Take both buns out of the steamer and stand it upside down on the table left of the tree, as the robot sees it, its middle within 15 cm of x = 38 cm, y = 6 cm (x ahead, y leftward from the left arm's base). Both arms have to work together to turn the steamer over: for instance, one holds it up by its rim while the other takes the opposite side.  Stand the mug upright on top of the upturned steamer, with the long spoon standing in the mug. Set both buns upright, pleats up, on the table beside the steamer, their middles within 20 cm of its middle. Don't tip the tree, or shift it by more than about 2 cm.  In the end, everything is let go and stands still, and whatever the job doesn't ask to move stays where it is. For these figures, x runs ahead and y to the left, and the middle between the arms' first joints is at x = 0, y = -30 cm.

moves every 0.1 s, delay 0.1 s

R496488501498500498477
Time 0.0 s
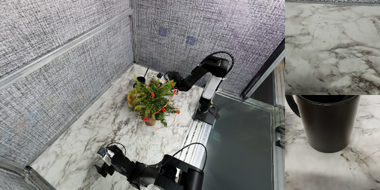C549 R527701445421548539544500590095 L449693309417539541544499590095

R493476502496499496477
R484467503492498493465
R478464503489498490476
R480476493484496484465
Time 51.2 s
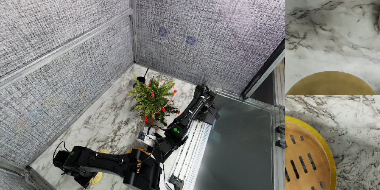C549 R505691322437575521528497596039 L443693287497600501550501586068

R483513509500508506500 L489534494499493496500
R487514507500506505500 L492535496499495498500
R490514505500504504500 L493532497500496500500
R492517505501503503500 L495532497
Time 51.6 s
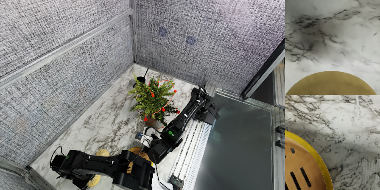C549 R501696323436573524534499594039 L440701286500600500546500589068

R493519506502503502500 L498533496
R493517506502503502500 L499532496
R494514506502502502500 L500529496
R494511506502502502500 L500526497
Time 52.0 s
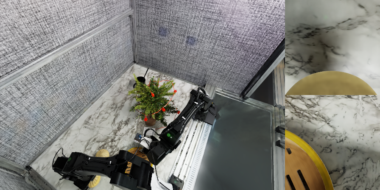C549 R500701324436573524535500594039 L440706286499600500545500589068

R495509506502502502500 L500523497
R495509505502502502500 L501524496
R495510506502502501500 L502525496499498497500
R495512507503502501500 L503526496499499497500
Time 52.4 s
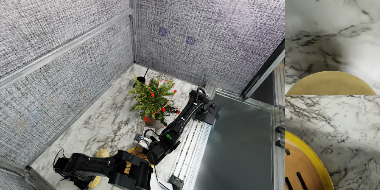C549 R500703324435572524535501594039 L439709286498600500545501589068

R496511507503502501473 L503523496499498497500
R497508507503502501473 L504519496499498497500
R497506506503501501486 L503516496
R498505507503501500500 L503516496
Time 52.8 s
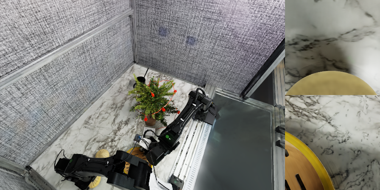C549 R499704324435572524536502593013 L439711286498600500545501589068

R499505507503501500500 L504516496
R499505507504501500500 L504516496
R499505507504501500488 L504514496499499498519
R500505506503501499488 L502508496500499499519
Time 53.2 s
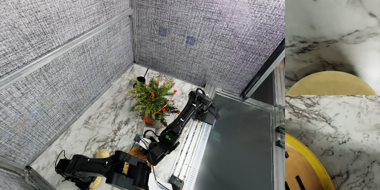C549 R499704324434571524536502593011 L439713286500600500544500590071

R500505505503501499492 L500503498500500500513
R500505505502501499492
R501505504502501499492
R501505504
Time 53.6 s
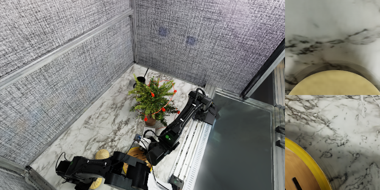C549 R499704324434571525536501593009 L439715285500600500544500590086

R501505504
R501505504
R501505504
R501505504
R501505503
R501505503
R501505504
R501505504
R501505504
R501505503
R501504503 L500484501
R501503502501500499492 L500470501
R501502501 L498468501
R501502501 L499458500
R501502502 L502451499501499502500
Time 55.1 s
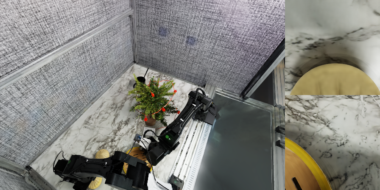C549 R499704324434571525536501593009 L439711285501600500544500590086

R501502502 L503442499501499503500
R501502501 L502449500501499504500
R501489501 L507439500503496506500
R501475501 L513431500505493507500
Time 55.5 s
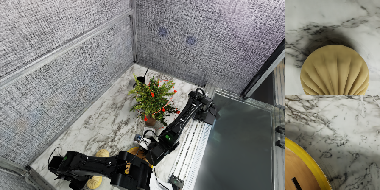C549 R499704324434571525536501593009 L438700285500600500543500590086

R507456495502500503492 L518419503507490510500
R514438486502499507492 L520411505509488513500
R522421482502499514492 L525412510510487514500
R518428481498499515492 L521439509508490510500
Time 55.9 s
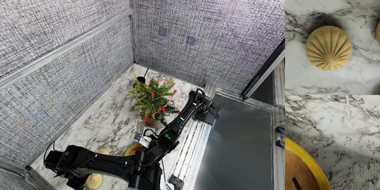C549 R501701327437571532537491593009 L442679285491599505537499593086

R524417482496500519492 L524444511509490509500
R514424487493501517492 L517464510506493505500
R519412496492503521492 L521454515508492509500
R512424498490503518492 L515461512507494509500
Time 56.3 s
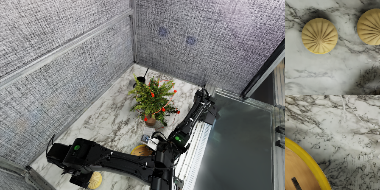C549 R508691324431564535535487593009 L448666288484598509530496595086

R521416501490503520492 L522447516509492512500
R517429498490502517492 L516458511507493510495
R527424501488501518492 L522450516509492512495
R534418503484501520492 L528443520511491514493
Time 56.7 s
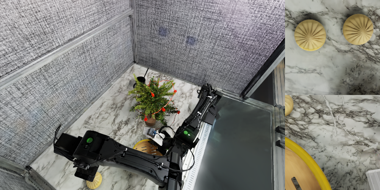C549 R512679325426557536538491592009 L453656292476596513526493596083

R528427503484501517492 L524452516510493512491
R530419501478500519492 L528445517512492514492
R531417501473500519492 L531443517513490514500
R526433502477500516492 L524456513511492511494
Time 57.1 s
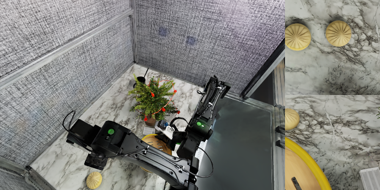C549 R519667326421552532537499593009 L460645298466592519523489597073

R524431499473499516492 L529450515513492513495
R523433501470499516492 L533447512515490514500
R520438503469499515492 L534445512517490514494
R518438501468498514492 L535445511518492514495
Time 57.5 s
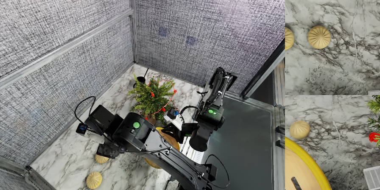C549 R527655329416549524536516592009 L470631306456585529521479595067

R514440499467498514492 L530449505518491513500
R511451496472498511492 L519463501513492509500
R511455495472497510492 L519465502514493509495
R511455496470497509492 L521462502515493509495
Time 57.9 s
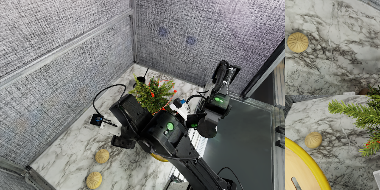C549 R529646331413546517534533588009 L480619310447575539521467592062

R512453498468496510492 L526457503518494510500
R512446500465496511492 L529450501521494511494
R511443501464496512492 L528449498523494511495
R509445500465496511492 L524453497522494510500
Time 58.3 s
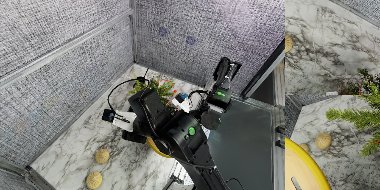C549 R531642333411544510532546583009 L489611313443567548523457587055

R509446501464496511492 L523453497524495508494
R507446503463496511492 L522451497526495507495
R507449503466496511492 L518455497524496507500
R508444504464495512492 L521453495526497505494
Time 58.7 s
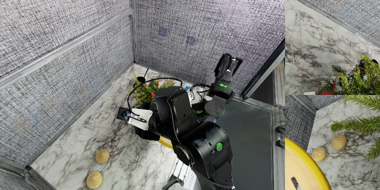C549 R532636335409541502529562573009 L498602314441556559526444579048

R508441505461495514492 L523450494529498504495
R509438508458494515492 L527447494532501501493
R509434510457494516492 L526447491533502499495
R510432510456493517492 L522448489533502496500
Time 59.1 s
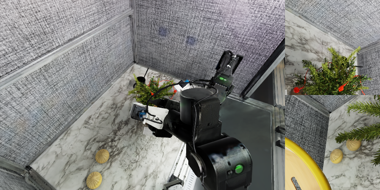C549 R533631339407537495526575561009 L508594316445544571532432567042

R510431509456492518492 L521449489532503494500
R511433510457492518492 L519453491530504491500
R512432511457491519492 L518455491530506488500
R514434509460491519492 L516458489528506485500
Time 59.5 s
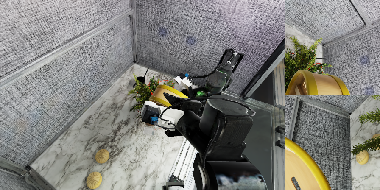C549 R532623345404525487519591536009 L519582316457526586534416542039

R515435509462491519492 L517459488528507484500
R515440503469491517492 L520462490525510482500
R514446500475491515492 L518465491523509481500
R514451498480492513492 L505472490518503484500
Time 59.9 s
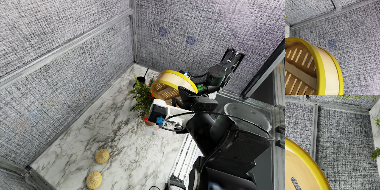C549 R532618348403515482512598517009 L528575316473514595527406521039

R514455498483492512492 L504475490515503484500
R515456499484493511492 L500478490513501484500
R515456500485493511492 L504479490512503484500
R513459501486494511492 L504480491511503486500
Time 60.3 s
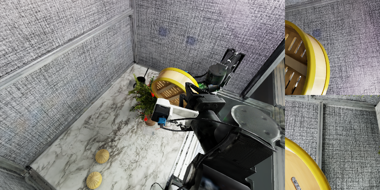C549 R533615348403513479510599512009 L533572316483509598518402512039

R509466501488496509492 L496482490510500486500
R505477499492497507492 L492483491509498487500
R501488497496498503492 L493484491508499487500
R500495497 L497485492507501488500
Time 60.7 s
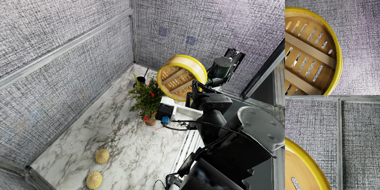C549 R536607349403503476502600502009 L536570316489506599512401507039

R499498498 L495486492507500488500
L491487493506498489500
L490489493506497491500
L488490494505497492500
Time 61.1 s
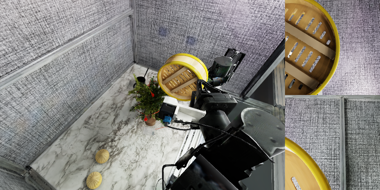C549 R536606349403501475501600501009 L539568315494504600506400504039

L489491494504497493500
R500502500 L487491494504497493500
L491491494504499494500
L492493495504499495500
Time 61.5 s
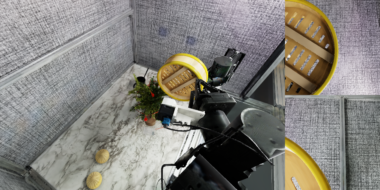C549 R536605348403501475501600501009 L538568315492503600504400503039

L494494495503500496500
L496496497
hold
hold
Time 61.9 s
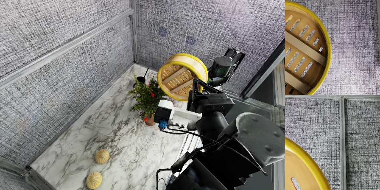C549 R536605348403501475501600501009 L536566313491500600499400500039

hold
L502501501
L502501501
L502501501
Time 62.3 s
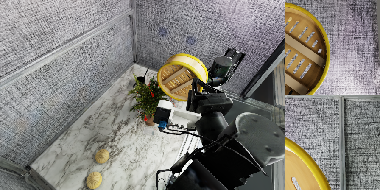C549 R536606348403502475501600501009 L536566313491500600499400500039

L502501501
hold
hold
L498501509
L497501511
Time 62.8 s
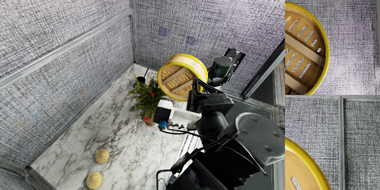C549 R536606348403502475502600501009 L535566314490500599499400500039

L499502520499503501500
L518502533499517501500
L515503544499516501500
L516502548499517500500
